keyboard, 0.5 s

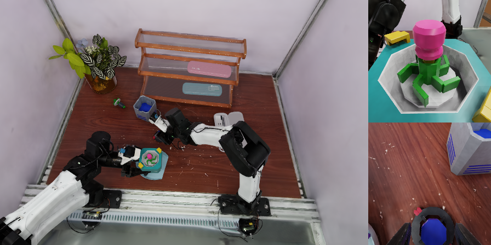R -91 829 438, -61 70 35, 49 -1 87, 49. L -116 719 248, 96 27 -2, -3 2 -100, 58. Camera 883, 2 86 51, 100 -2 0

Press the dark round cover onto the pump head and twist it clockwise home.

R> d1 f18 s2 k1 l1 x3 L> f1 x41
